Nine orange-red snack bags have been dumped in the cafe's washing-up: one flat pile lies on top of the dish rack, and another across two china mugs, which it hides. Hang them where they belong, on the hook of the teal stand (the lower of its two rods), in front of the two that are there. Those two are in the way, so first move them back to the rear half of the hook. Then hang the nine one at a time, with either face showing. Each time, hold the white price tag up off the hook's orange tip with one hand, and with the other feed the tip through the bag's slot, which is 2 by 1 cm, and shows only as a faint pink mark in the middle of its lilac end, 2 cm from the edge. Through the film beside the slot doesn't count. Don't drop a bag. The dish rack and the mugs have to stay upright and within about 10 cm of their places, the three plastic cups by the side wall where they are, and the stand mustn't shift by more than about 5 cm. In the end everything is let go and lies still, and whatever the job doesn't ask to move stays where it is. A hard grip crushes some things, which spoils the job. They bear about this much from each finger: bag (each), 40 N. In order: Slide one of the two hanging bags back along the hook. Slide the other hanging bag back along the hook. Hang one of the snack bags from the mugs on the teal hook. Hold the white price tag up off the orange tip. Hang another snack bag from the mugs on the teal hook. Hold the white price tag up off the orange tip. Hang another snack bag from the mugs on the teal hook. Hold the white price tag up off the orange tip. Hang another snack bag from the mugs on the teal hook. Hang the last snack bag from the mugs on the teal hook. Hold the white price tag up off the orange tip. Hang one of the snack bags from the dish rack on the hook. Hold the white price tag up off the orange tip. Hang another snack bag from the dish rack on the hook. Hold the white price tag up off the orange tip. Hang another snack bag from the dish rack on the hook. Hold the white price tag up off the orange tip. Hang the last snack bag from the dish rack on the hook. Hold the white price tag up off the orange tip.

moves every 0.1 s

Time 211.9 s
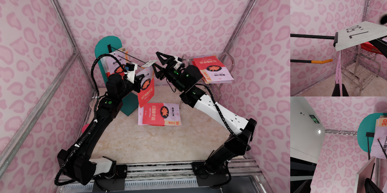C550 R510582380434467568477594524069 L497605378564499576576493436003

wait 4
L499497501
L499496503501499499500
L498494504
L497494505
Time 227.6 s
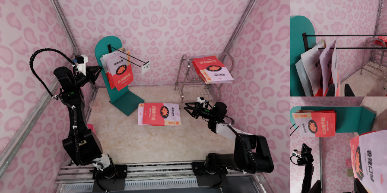C550 R564664366413506550507600499039 L438600390565494576576499435015

R507526491499496497500 L502515499492501496500
R505524491498496498500 L502515499492500496500
R504524491496496499500 L502514500493500496500
R504522491496497499500 L502510500494500497500
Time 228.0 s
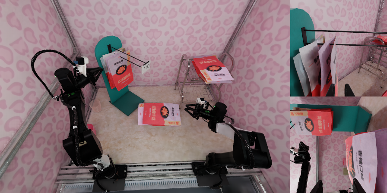C550 R566668366413508548509600501037 L438603390565496576576495435015

R504519491496497499500 L501505500496500498500
R504519491496497499500 L501502500
R504521491495497500500
R503520492495498500500
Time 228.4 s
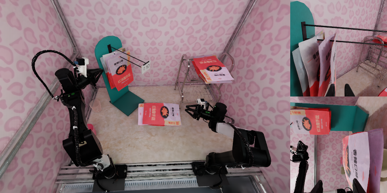C550 R567670366412509547511599501037 L438604390565498576576491435015

R502516492495498501500
R501513491496498501500
R501513491496498501500
R500512491496498501500
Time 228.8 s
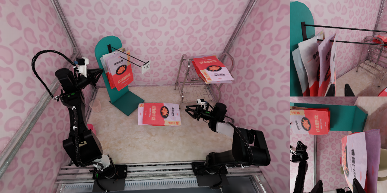C550 R567671366412509547511599501037 L438604390565498576576491435015

R500512491496498501500
R500510493496498501500
R500507496497499500500
R500504497
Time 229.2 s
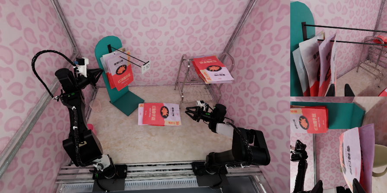C550 R568673364412510546511599498037 L438604390564498576576491436015

R500502498
hold
hold
R500498500
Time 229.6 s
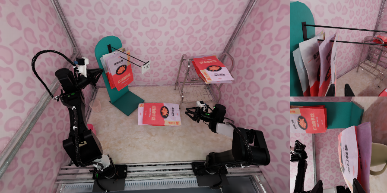C550 R568674364411511545511599497037 L438604390564498576576491436015

R500498500
R500497500
R500497500
R500498500
hold
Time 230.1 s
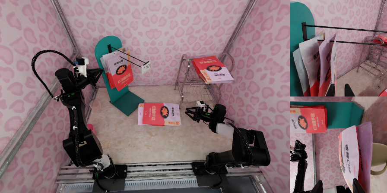C550 R567674364411511545511599497037 L438604390564497576576491436015

hold
hold
R497507505500504500500
R494514510500508499500
R495514511499508499500
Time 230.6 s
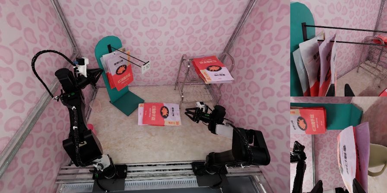C550 R567676364413511547511599497037 L438604390564497576576491436015

R495515514499509499500
R497512516500510499500
R496514515500510499500
R497511513500509500500
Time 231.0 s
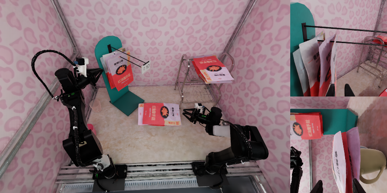C550 R565681366416513552512599495037 L438604390564497576576491436015

R496506511500507500500
R495501509501504500500
R494500508
R493501507500500500500
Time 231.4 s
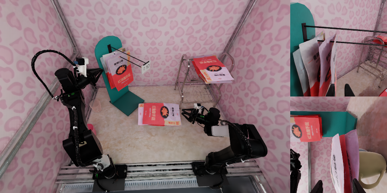C550 R563681367417513554513599496037 L438603390564497576576492436015

R492501506
R492500506499499500500
R495499507
R498499508
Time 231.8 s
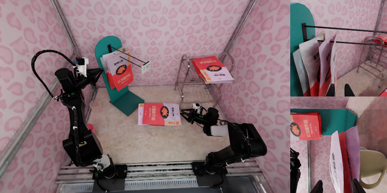C550 R561682367416513553513599495037 L438603390564497576576492436015

R499499508
R499500508
R498500508
R499500506
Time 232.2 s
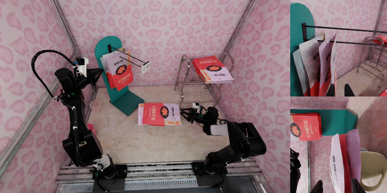C550 R561682368416514553513599495037 L438603390564497576576492436015

R499500504
R500499502
hold
hold
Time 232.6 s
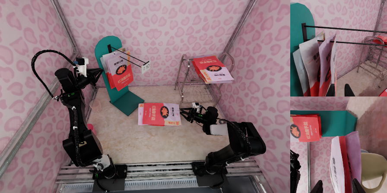C550 R561682368417514553513599495037 L438603390564497576576492436015

hold
hold
R497500498500499501500
R494500497501498501500
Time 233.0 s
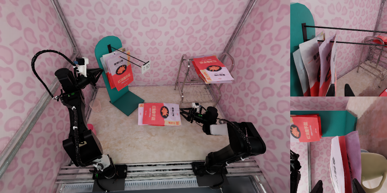C550 R561682368416514553513599494037 L438603390564497576576492436015

R491500496501497500500
R491499495502497500500
R489498499502496500500
R489498503502496500500
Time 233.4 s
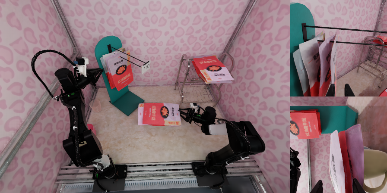C550 R557682368414514550512599494037 L438603390564497576576492436015

R491498505502497500500
R493496505502497500500
R494496505502498500500
R493496505502497500500
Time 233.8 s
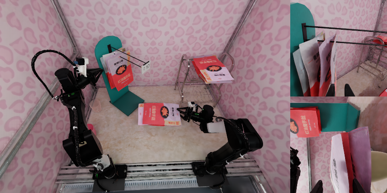C550 R555682369413513547513599495037 L438603390564497576576492436015

R494499503
R496500501
hold
R500500500503499503500
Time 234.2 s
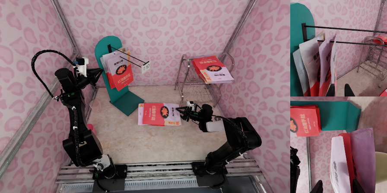C550 R553682370412513546512599495037 L438603390564497576576492436015

R501502500504500506500
R502503499506500508494
R503502496507499509494
R503499494505499507488
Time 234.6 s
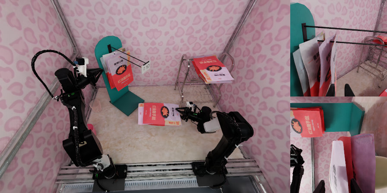C550 R553684372412506547505600498029 L438603390564497576576492436015

R502497493504499504488
R501494492504499502488
R501498493502499501489
R502501493501499500490
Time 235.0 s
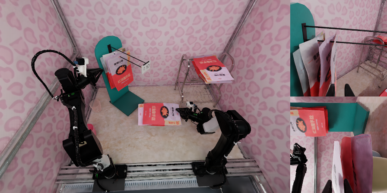C550 R553682372412502547503600501014 L438603390564497576576492436015

R501502494500499500492
R501501495
R500500496
R500502496
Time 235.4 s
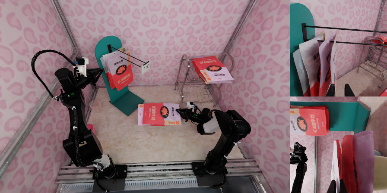C550 R553682371411501546502600502004 L438603390564497576576492436015

R500503497
R500502497
R500502498
R500502498
R500501498
R499502498
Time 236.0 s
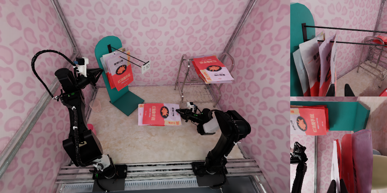C550 R553682370411501546502600502004 L438603390564497576576492436015

R500501498
R499501499
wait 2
R500495498500500501500 L510506491502500503500
R501488498501500502500 L521511482505500506500
R502482498502500503500 L530516474506499508500
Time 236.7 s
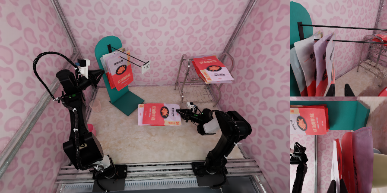C550 R554682369411501546502600501004 L442605387565498576576495435015

R502482499502500503500 L526513478506499507500
R503479501502501503500 L524513480507498508500
R504476502503502503500 L523520482506497508500
R504472503503503504500 L527527480505497509500
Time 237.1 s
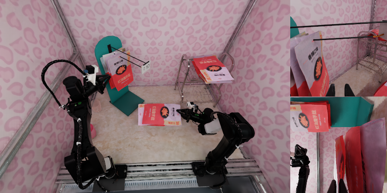C550 R553679368410501543501600501003 L452607378566497575576506435015

R505474505504504504500 L521521485504497508500
R504473505504506504500 L520519484505497508500
R503471504504508504500 L521523484504496508500
R502466503505510504500 L526530480503497508500
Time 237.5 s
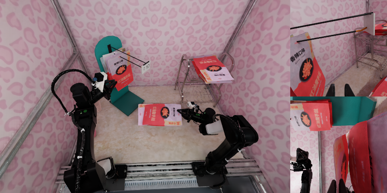C550 R554676365410501543500600499003 L461611370566496575575518436015

R502468506506510504500 L519524486502497507500
R501468507506513504500 L518523486503496508500
R499468506505516504500 L520526486503495508500
R498466504505518504500 L526532482502496509500
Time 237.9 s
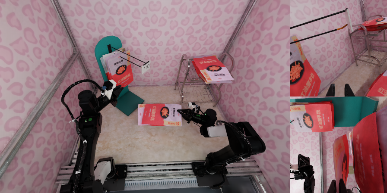C550 R552672362412501547500600497003 L470614362566496575573528437015

R498461504507520504500 L527530480503495510500
R499461506507522504500 L525528481504494510500
R501464507507522504500 L521530485503494510500
R503463507507523504500 L520532487503493510500
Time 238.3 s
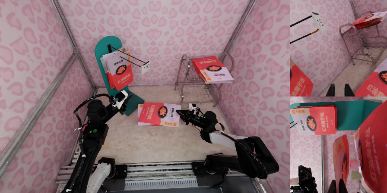C550 R548667358417502555500600497003 L481618352568496574569539439015

R504461507507525504500 L521532488503492510500
R505460508508524504500 L519530490502492510500
R505456506509524505500 L518528489503491510530
R506454506509526505500 L517527489504490511530
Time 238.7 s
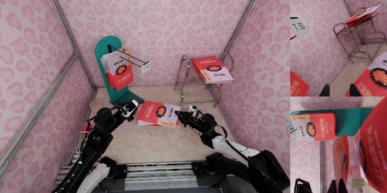C550 R545666355424506565503600494003 L491624344568497573565548442036

R507453507510524506500 L514526492503491509516
R508445506512525507500 L514526492504491510500
R509437507513526509500 L516526492505490510500
R509432508515524510500 L515522492505492509500
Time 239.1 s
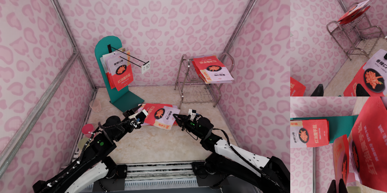C550 R542667351433514573510599490003 L500630337568501573560557444044

R512429511516520512500 L506514499504492505500
R513427510516522514500 L505510500505490505500
R512429510516519515500 L505509500504493503500
R511428508517516516500 L506510499503496503500
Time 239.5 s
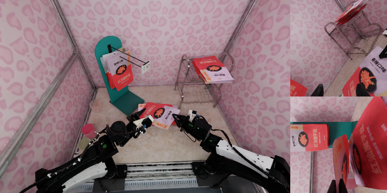C550 R541666351440516579514599490003 L503631334566500575559562449044

R511424506517519517500 L510515497504495504500
R511424507517517517500 L509512497503495503500
R511425507517515518500 L509512497502497503500
R514428510516513519500 L500508504501496501500
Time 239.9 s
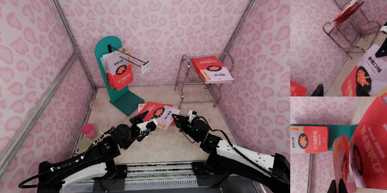C550 R541664350445517582516598491003 L506634332564501576557566451044

R514430510516512520500 L497506506501496500500
R512429509516510520500 L499506504
R511429508516509520500 L499507504
R509430506516510520500 L503508500500498501500
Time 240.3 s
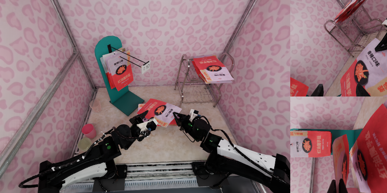C550 R542659352449513585513599493003 L505635333563501578558566453044

R508441504514508518500 L513510491502499504500
R505456502511506515500 L520510484504499505500
R504468501509503512500 L524512481505500506500
R503472501508502511500 L514510490504497505500
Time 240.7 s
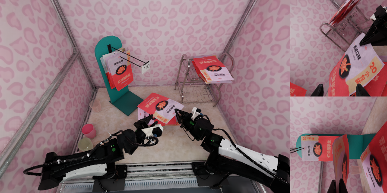C550 R544653352453506588509600497003 L511638328564501577554570454044

R501472500508501511500 L508505494504496503500
R501472500508501511500 L506500494503497502500
R501473500508501511500 L509501492503498502500
R501475500507501510500 L509505492502499503500
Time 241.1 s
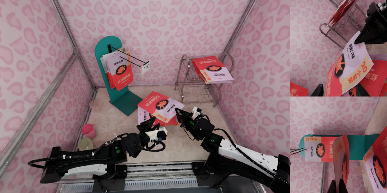C550 R544651352454503589506600499003 L515640326562501579552574458044

R500478500506500508500 L508504493502499502500
R500483499505500506500 L507503493502499502500
R500488499503500504500 L507504493
R500492500502500503500 L507506493501500503500
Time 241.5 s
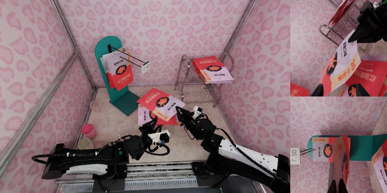C550 R544647352454497589500600504003 L517640324561500579552576460044

R499496500 L506505494
L505505496
L504504497
R499503500 L503504497
